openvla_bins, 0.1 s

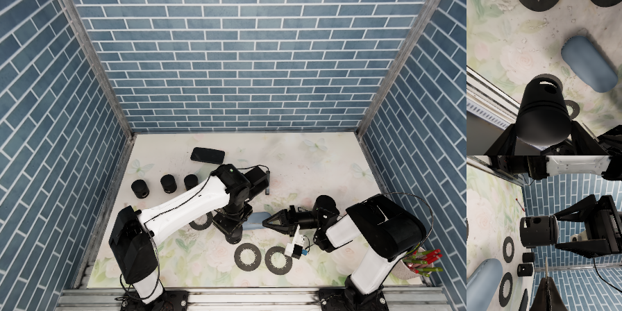R 108 219 787, -100 7 -3, -2 -67 -74, 2. L 0 218 750, 1 65 76, 66 -58 48, 56. Camera 889, 0 -64 -77

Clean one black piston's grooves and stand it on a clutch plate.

128 128 129 129 140 141 0 128 121 134 128 141 143 43
